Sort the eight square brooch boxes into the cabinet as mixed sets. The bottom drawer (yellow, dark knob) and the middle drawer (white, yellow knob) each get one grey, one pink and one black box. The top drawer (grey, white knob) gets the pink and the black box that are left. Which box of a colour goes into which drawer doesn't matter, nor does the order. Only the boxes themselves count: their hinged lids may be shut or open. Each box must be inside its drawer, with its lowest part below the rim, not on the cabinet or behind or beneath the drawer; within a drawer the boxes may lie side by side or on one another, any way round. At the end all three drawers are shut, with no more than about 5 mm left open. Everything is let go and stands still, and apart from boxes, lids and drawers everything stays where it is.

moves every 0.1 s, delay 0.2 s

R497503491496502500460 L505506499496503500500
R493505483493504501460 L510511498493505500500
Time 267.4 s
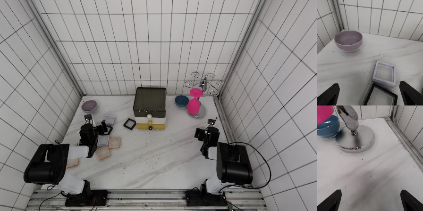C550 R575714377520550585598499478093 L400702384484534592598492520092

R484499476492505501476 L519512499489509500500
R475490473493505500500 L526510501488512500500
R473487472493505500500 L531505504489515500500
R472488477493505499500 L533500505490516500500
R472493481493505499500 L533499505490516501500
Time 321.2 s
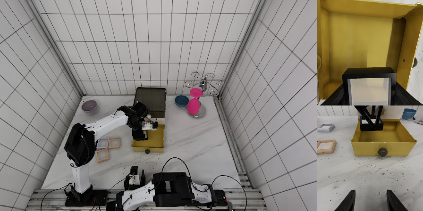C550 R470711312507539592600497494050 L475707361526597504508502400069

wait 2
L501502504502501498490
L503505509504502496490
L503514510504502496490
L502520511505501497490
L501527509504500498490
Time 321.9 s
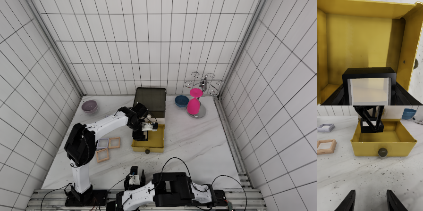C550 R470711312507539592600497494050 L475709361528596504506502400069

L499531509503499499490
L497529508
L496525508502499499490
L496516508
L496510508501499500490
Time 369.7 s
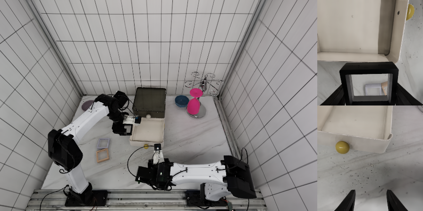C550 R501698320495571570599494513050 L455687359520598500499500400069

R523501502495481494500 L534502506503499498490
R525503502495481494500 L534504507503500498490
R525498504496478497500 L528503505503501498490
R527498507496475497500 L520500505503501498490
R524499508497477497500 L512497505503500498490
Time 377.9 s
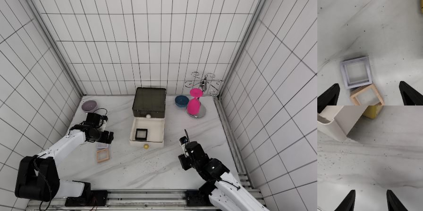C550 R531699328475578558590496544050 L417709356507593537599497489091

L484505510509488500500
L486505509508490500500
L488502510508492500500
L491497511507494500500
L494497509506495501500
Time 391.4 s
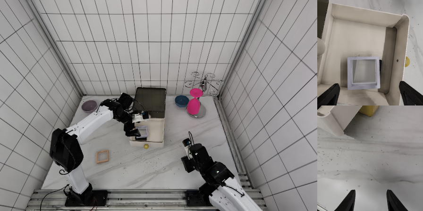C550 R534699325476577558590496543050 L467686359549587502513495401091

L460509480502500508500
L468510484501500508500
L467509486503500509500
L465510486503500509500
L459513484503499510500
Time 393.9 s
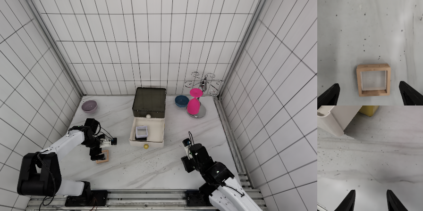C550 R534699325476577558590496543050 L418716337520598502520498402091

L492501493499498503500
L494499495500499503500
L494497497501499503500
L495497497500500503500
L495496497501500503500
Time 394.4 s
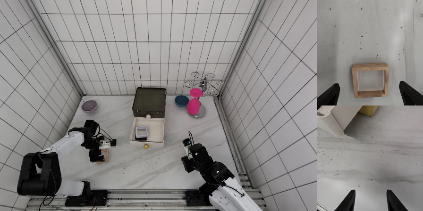C550 R534699325476577558590496543050 L417717336520598501521497402091

L495496498501500503500
L496496497
L497498497
L498500496
L499500497
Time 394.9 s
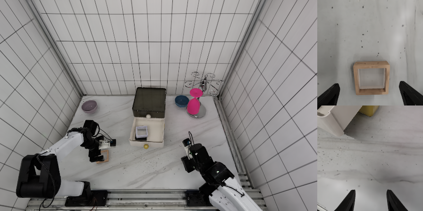C550 R534699325476577558590496543050 L416716336518598503521499402091

hold
hold
hold
hold
hold
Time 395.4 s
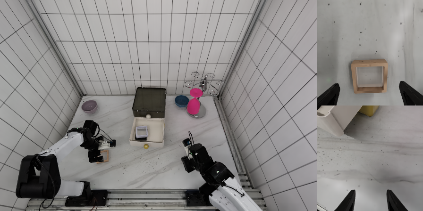C550 R534699325476577558590496543050 L415716335517599501521498402091

L500507504502500500500
L500513508503499500500
L500521508503499500500
L500525509503499500500
L500526507
L500524507502500500500
L500519507502500500500
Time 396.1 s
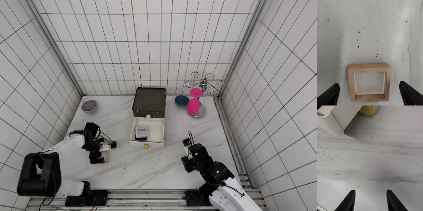C550 R534699325476577558590496543050 L415723334517599502522498402091

L500517506501499500500
L500514504
L500512503500500500500
L500509502500500500466
L500508501499500500466
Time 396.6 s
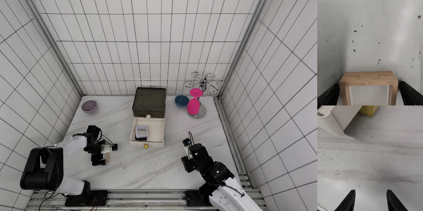C550 R534699325476577558590496543050 L415728334517598502522498402091

L499507502499500500482
L499507501499500500490
L502493495496500500490
L505478488492500500490
L513457493494501499490
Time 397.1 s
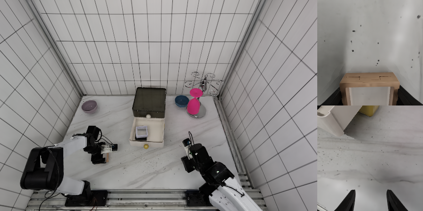C550 R534699325476577558590496543050 L415728334518598501522497402069

L520440500498501498490
L529432506502503496490
L534434506502503495490
L539439506500504494490
L541441507500503494490
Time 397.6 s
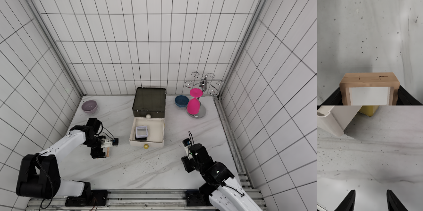C550 R534699325476577558590496543050 L422708338519598503516500401069

L547446510501503494490
L551453512501502495490
L551468511500502496490
L548479510500500497490
L544486510500499498490
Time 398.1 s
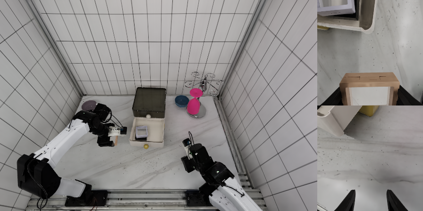C550 R534699325476577558590496543050 L440688345524597508506507400069

L531490508
L532491510502498500490
L536493511502499501490
L545493513503501501490
L534495510
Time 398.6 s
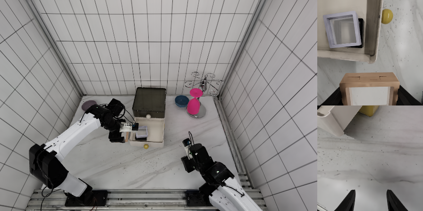C550 R534699325476577558590496543050 L454685348524597507503507400069

L532496509502499501490
L535494510502499501490
L544493513503501501490
L548496511502502501490
L546497510502501501490
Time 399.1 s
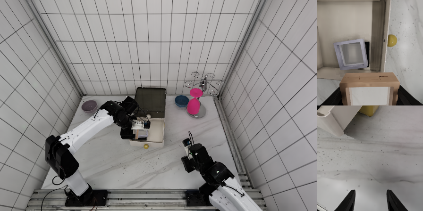C550 R534699325476577558590496543050 L469684352522597508498509400069

L543497510502501501490
L532497507
L527501506502499500490
L523503505501499500490
L525504506502500500490
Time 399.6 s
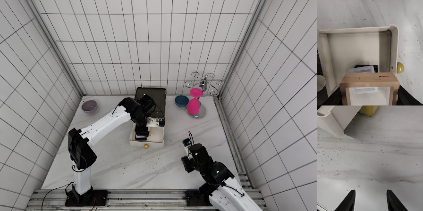C550 R534699325476577558590496543050 L484684356521597509493511401069

L525504506
L521504504
L517502503
L515501503501499499490
L512500502
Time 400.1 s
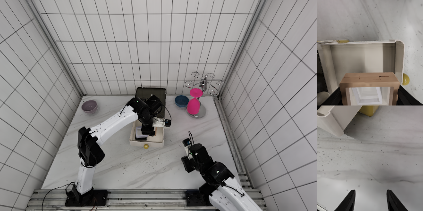C550 R534699325476577558590496543050 L490686358521597510492512401069

L512502501
L513503501501500499490
L514504502
L514503502
L512502502
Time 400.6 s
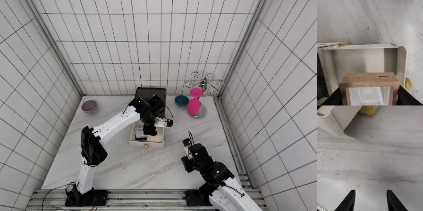C550 R534699325476577558590496543050 L493687358521597510491512401069

L511499502
L510498502502499498490
L510498502502499498490
L509499501
L509499501
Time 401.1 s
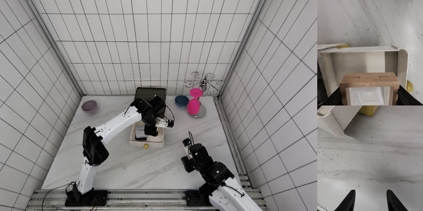C550 R534699325476577558590496543050 L493688358520597510490512401069

L508499502
L506499502
L503499502
hold
hold
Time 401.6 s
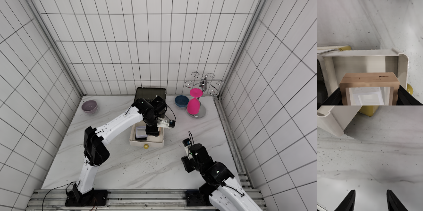C550 R534699325476577558590496543050 L495688359521597511491513401069

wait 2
L501507501
L503515502499501500490
L502526501495501501490
L499535498492501503490
L498541498489501504490
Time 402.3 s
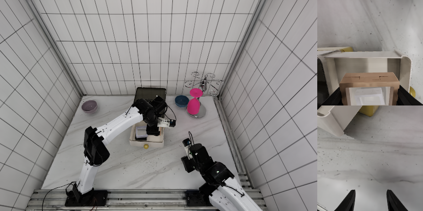C550 R534699325476577558590496543050 L496690360522597512492514401069

L498543496488501505490
L498538498489501504490
L497532500490500503490
L497519501493500501490
L497509501495500500490
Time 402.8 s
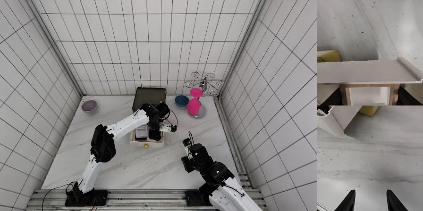C550 R534699325476577558590496543050 L497706359515599500491502400069

L497502499496501499490
L497500499497501499490
L496501498497501500514
L496502498497501500508
L496502498497501500505
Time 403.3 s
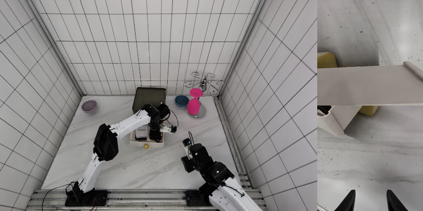C550 R534699325476577558590496543050 L497707359515599499491500400071

L496502499497501500500
L496502498
L496502499
L498501498
L499501498
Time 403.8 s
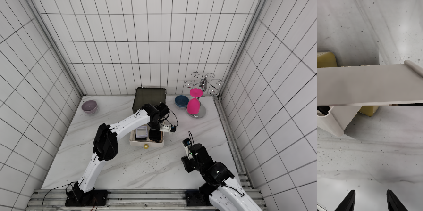C550 R534699325476577558590496543050 L497707360516599498491499400077

L499501498
L498496499501499500500
L498489499502499500500
L497471499506498498500
L497453498509497496500
L499432501512492490500
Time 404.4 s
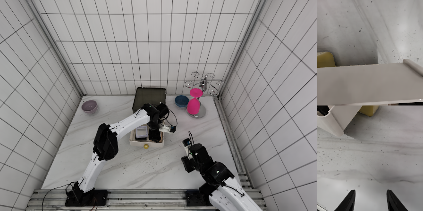C550 R534699325476577558590496543050 L496708359515599496491497400077

L499416504514487484500
L499420508512481481500
L498434510509478480500
L498456509506476480500
L496472509503474481500
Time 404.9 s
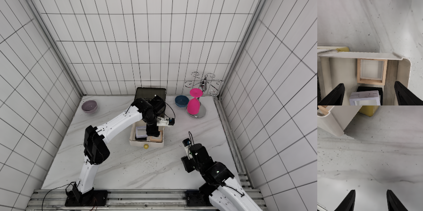C550 R534699325476577558590496543050 L496685359530595510503510401077

L496479505504472482500
L498478503505471481500
L498481498507469482473
L497482496508468482473
L497486494509467483486
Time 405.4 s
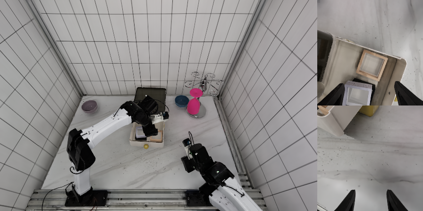C550 R534699325476577558590496543050 L491684358537591519534506406064

L498488492509467484500
L497489493510466484500
L495489494511465484500
L492490493511465484500
L491489494512465484500
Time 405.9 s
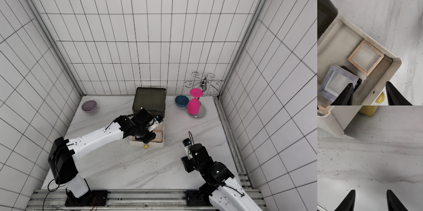C550 R534699325476577558590496543050 L489689349536587534564504423050

L490490493512464484500
L489491493513464485500
L488492492513464485500
L486492492514463486500
L485493491515463485500
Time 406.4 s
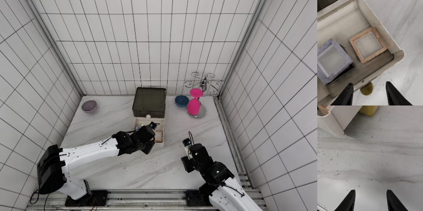C550 R534699325476577558590496543050 L486693341527581552586503449050

L485494490515463485500
L486499492514468487500
L488502496512474489500
L488508499510479493500
L489510500509484495500
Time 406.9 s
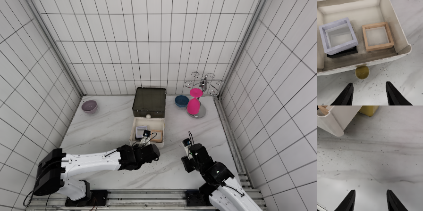C550 R534699325476577558590496543050 L485696334516573567598497479050

L492506500509487496500
L493501501508490496500
L495499502507493497500
L495500502506495499500
L495502501506496500500
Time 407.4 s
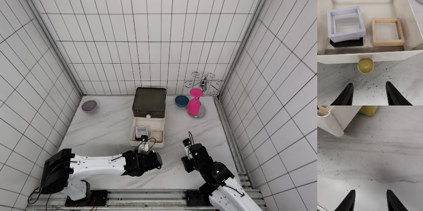C550 R534699325476577558590496543050 L483701333510571570599496491050

L496504500506497501500
L495503500506498501500
L496499501506498500500
L496496503506497499500
L497495503506497499500
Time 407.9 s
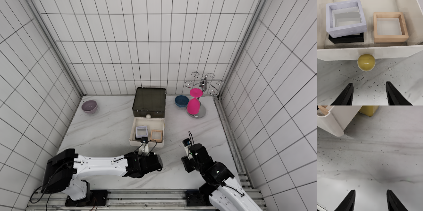C550 R534699325476577558590496543050 L483704332508571570600498491050

L497495504506497499500
L497494504506497499500
L497495503505498499500
L497496502504498499500
L498497502
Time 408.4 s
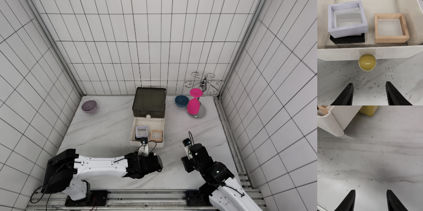C550 R534699325476577558590496543050 L482703332507569572600498492050

L500496501
L500497501
L500498500
hold
hold
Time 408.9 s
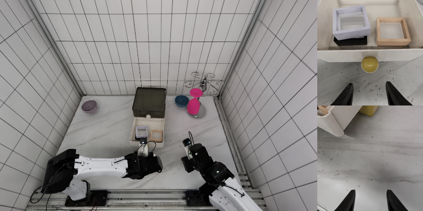C550 R534699325476577558590496543050 L482703333506567574600498493050

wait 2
L503499503500502499500
L506499506
L507501517501503499500
L508503525501503500500
L507506533502503500500
L508508535502503501500
L510509535504504502500
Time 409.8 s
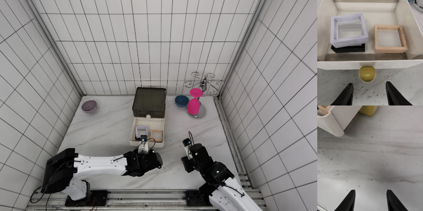C550 R534699325476577558590496543050 L483701339509564576600495493050

L511508536506504501500
L511504541508504500500
L511501546510504500500
L511501539508503500500
L511500540509503500500
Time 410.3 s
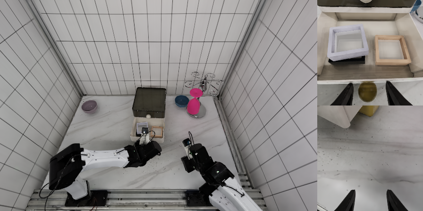C550 R534699325476577558590496543050 L484702353509558581600496492050

L510500543510503500500
L510499538509503499500
L509499539509502499500
L511497536508503498500
L511498535507503498500
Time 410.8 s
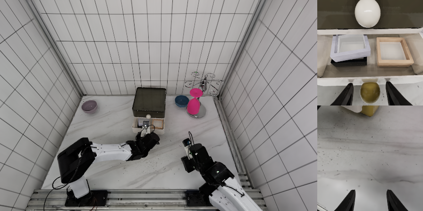C550 R534699325476577558590496543050 L484703367508550586600498492050

L510497533507502498500
L510497529506502498500
L510498525505502498500
L509498521504502498500
L509499518503502498500
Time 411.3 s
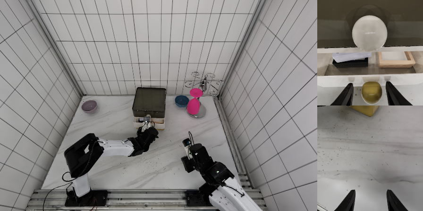C550 R534699325476577558590496543050 L484703376507545589600499493050

L508500517503502498500
L508500518503502498500
L507501517503502498500
L507502516502502499500
L506503515
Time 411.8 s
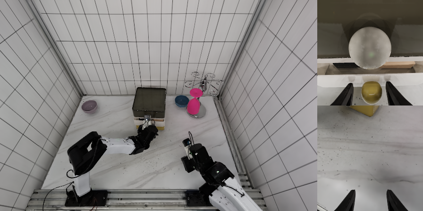C550 R534699325476577558590496543050 L484703380507542590600499493050

L506502512
L506502510
L507502509
L507502509
L507502509
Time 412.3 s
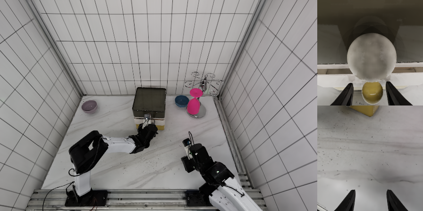C550 R534699325476577558590496543050 L484704382507542591600499493050

L505501507
L504500504
L503499501
L502499500
hold
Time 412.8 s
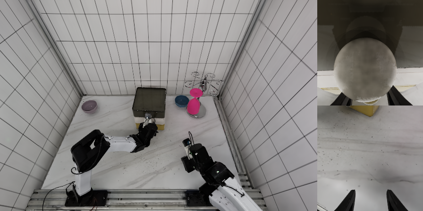C550 R534699325476577558590496543050 L486704384509541591600498491050

hold
L498501492500499500500
L495502484499497501500
L494497475499497501530
L491493469499497501530
L490488468499498501516
L489484473500497500500
